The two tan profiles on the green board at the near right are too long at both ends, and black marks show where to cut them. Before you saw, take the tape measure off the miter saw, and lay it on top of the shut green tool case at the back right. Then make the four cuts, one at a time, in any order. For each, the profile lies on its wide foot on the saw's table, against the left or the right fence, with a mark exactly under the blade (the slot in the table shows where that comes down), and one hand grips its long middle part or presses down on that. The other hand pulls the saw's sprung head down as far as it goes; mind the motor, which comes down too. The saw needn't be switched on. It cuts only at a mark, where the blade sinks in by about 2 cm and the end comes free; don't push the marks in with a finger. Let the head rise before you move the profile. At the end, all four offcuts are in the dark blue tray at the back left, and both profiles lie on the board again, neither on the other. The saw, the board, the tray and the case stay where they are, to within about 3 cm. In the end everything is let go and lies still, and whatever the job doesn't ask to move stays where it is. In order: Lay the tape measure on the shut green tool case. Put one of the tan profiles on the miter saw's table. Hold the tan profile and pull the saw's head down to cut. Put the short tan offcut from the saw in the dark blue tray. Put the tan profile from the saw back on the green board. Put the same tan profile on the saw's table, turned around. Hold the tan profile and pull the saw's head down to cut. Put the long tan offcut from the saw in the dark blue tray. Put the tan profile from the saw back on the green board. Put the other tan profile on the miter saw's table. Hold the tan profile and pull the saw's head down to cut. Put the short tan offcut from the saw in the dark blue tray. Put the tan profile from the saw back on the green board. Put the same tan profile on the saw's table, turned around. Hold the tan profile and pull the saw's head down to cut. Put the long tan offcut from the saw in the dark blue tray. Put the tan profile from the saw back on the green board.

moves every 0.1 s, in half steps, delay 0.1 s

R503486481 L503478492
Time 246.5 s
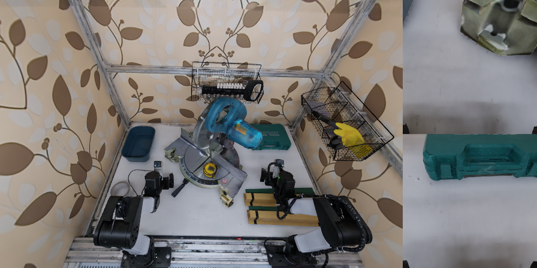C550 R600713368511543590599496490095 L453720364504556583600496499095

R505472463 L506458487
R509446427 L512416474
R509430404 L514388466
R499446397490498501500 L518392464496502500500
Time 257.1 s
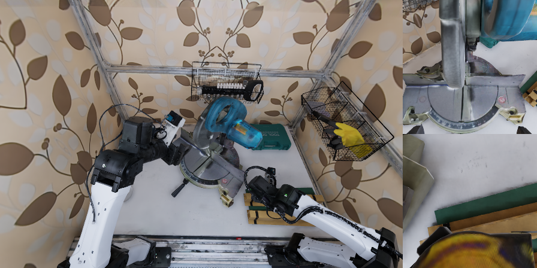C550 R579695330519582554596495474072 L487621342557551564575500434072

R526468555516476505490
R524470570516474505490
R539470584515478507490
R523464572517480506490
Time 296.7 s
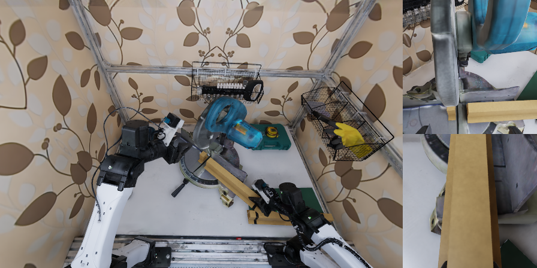C550 R559697326441560554567499574030 L489625346568540561568497427062

R487528468492506495490 L493558526500492496505
R499532480490510494490 L492552528503492495506
R508534491490512494490 L492550531504490493506
R514530500492514495490 L491550532506490494500
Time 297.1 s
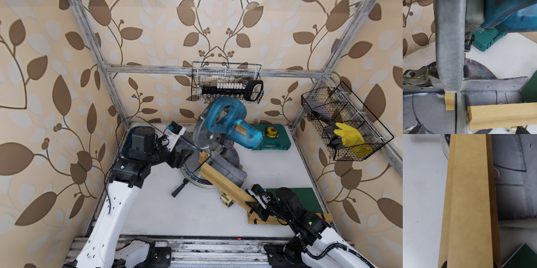C550 R555696321439560552564499577030 L489640350566544560570492429072

R513526501493512496490 L493552533503490495506
R510524499495508497490 L492552535505490496506
R508524498495506497490 L492550535505490496500
R506518499498504496490 L492556538503490495505
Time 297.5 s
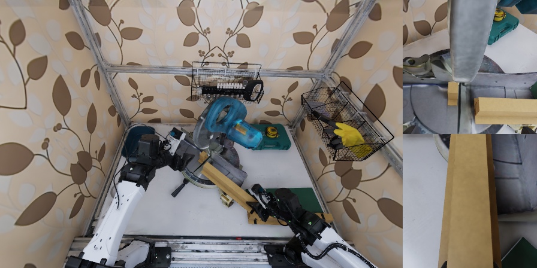C550 R557699321442562553567500574030 L488654354564546562573489433079

R502508501 L491558540502490494505
L492560542500492496500
L492564542500492496506
L495562542500492496506
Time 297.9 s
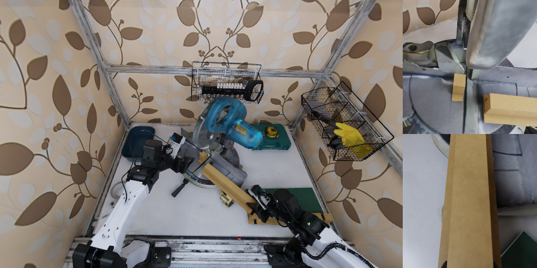C550 R557700321444563553568499573030 L488667359562547562575485436086

L494558539500492496500
L495534530504492498500
L494526527505494496506
L494520525505494496506
